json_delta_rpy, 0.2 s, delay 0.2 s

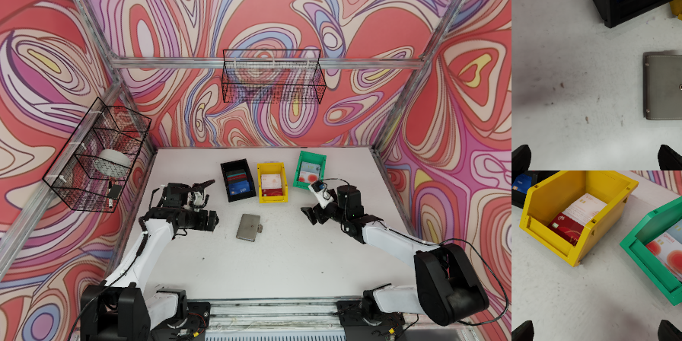R 348 -157 111, 68 48 -55, 62 -78 8, 91. L 278 239 117, 43 -29 -86, -23 -95 20, 91. Camera -130 61 878, 64 -1 -77, -1 -100 0

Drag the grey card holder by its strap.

{"right": {"position": {"x": -8.2, "y": 24.7, "z": -3.8}, "rotation": {"roll": -2.0, "pitch": 2.6, "yaw": 7.0}}, "left": {"position": {"x": -1.7, "y": -1.1, "z": 0.7}, "rotation": {"roll": 0.0, "pitch": 0.8, "yaw": -0.5}}}
